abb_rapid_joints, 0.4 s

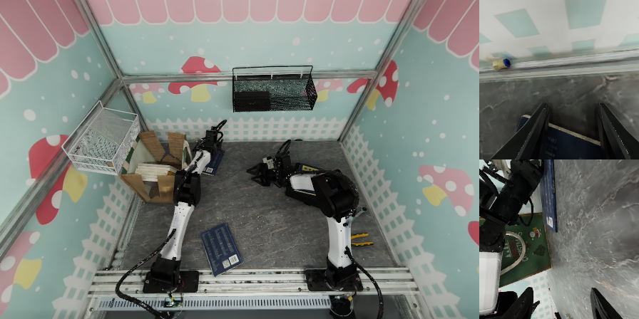R joints 20 123 70 19 -45 66, 444 -13 78, 30 86 -41, -15 -38 -91, 55. L joints -11 165 147 -21 -10 -2, 706 200 17, 77 4 -63, -2 -100 -8, 46. Camera -129 47 890, 64 0 -77, -1 -100 0
T_ROB_R: MoveAbsJ [20.3,122.5,70.1,18.9,-44.9,66.0], vmax, fine, tool0;
T_ROB_R: g_MoveTo 54.8;
T_ROB_L: MoveAbsJ [-11.3,165.1,146.7,-20.8,-9.8,-2.1], vmax, fine, tool0;
T_ROB_L: g_MoveTo 46.3;

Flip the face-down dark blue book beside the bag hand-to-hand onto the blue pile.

T_ROB_R: g_MoveTo 53.9;
T_ROB_L: MoveAbsJ [-11.4,165.1,145.6,-23.7,-10.5,-3.0], vmax, fine, tool0;
T_ROB_L: g_MoveTo 45.7;
